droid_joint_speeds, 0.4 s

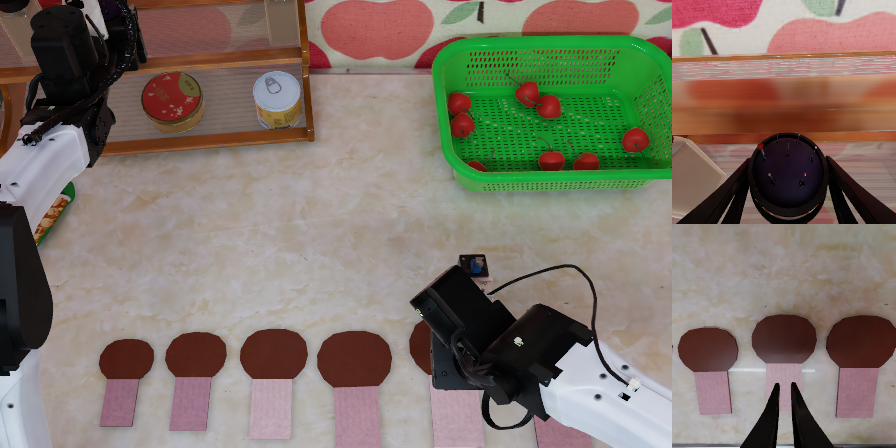R joints 40 78 48 -46 12 39, 226 -156 87, 32 -1 -95, 0 -100 1, 13. L joints 0 131 103 17 -5 -1, 677 322 213, 98 8 -20, 9 -100 0, 73. Camera 0 1 848, 48 0 -88, -1 -100 0

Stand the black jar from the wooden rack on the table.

[0.00, 0.00, 0.00, 0.00, 0.00, 0.00, 0.87, 0.00, 0.01, 0.01, -0.02, 0.00, 0.01, 0.39]
